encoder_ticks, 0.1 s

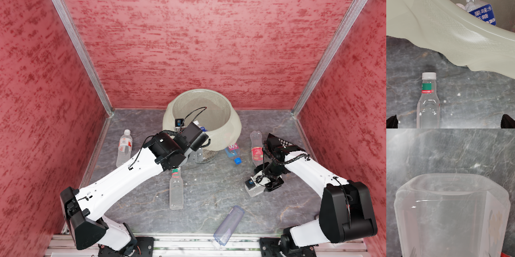R joints 10 86 55 -58 -9 -107, 236 -243 74, -1 13 -99, 90 44 5, 54. L joints -49 86 89 -66 -25 -47, 277 90 263, 59 -4 -81, 3 -100 8, 89. Camera -112 55 880, 63 0 -78, 1 -100 0
2160,3023,2669,1388,1951,829,54,1487,3021,3065,1295,1764,1514,89

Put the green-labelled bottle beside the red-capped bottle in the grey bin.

2165,3003,2730,1319,1918,857,13,1497,2991,2995,1302,1798,1501,90
